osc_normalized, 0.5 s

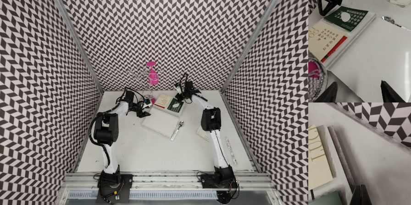R 636 -122 42, 53 45 -72, 63 -78 -3, 0. L 439 118 103, 19 -78 -60, -98 -18 -7, 64. Camera -108 61 881, 63 1 -78, 0 -100 -1

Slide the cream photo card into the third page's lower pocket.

[0.008, -0.001, 0.135, -0.005, -0.013, 0.006, 1.00, -0.001, 0.000, -0.009, 0.002, 0.010, 0.000, -0.40]
